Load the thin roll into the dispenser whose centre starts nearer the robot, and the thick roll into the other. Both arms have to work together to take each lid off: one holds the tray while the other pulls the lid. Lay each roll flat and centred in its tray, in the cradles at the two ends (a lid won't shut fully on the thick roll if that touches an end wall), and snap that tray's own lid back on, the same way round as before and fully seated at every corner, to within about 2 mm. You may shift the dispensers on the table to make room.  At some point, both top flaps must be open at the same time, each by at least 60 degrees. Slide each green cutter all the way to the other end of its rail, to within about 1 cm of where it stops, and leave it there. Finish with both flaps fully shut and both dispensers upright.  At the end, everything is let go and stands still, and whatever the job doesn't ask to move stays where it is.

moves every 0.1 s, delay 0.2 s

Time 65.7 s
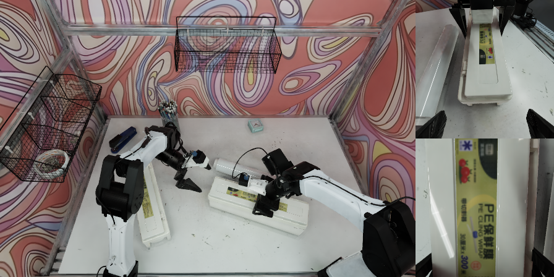C550 R545701345464593509531502595088 L501690360579554471466500406093

R501498502504500500490
R501498501503500500490
R501498501503500500490
R501498502503500500490
R500498502
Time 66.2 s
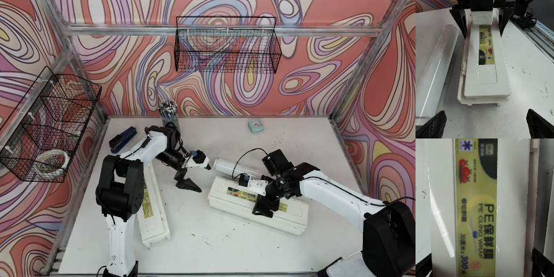C550 R545701345464593510531502595088 L501690360579554471466500406093

R500498502
hold
hold
hold
hold
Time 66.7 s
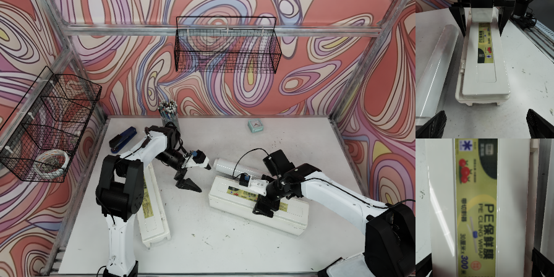C550 R545701345464592513531499595088 L501690360579554471466500406093

hold
R500499500501500501490
R501500499
hold
hold
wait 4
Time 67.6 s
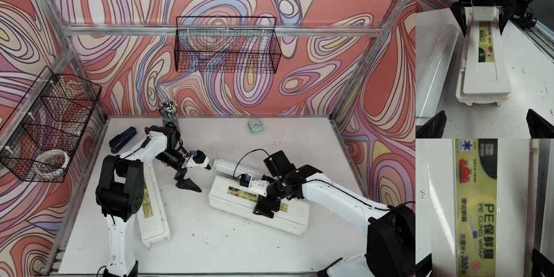C550 R545700345463592514531499595088 L501690360579554471466500406093

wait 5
R500502499499500500490
R500504499
R500506499497500499490
R500507499497500499490
R499506499
R499506499
R499506500
R500506500
R500506500
R499504500
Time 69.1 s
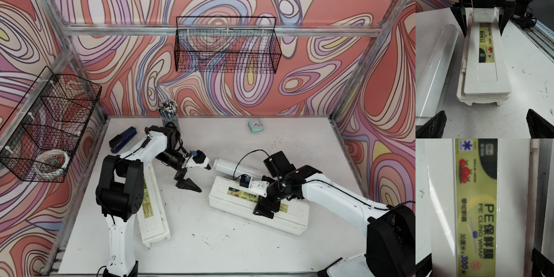C550 R545701345463592513531499595088 L501690360579554471466500406093

hold
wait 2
R499502502
R498504503501500501490
R500506501501500500490
R502507499501500499490
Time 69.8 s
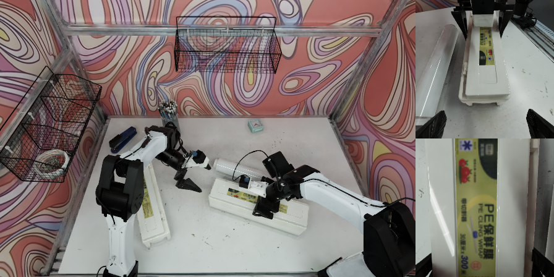C550 R545703344464592511531501595088 L501690360579554471466500406093

R503509497500500498490
R505511496
R505510496
R505510496
R504509496
R504506496
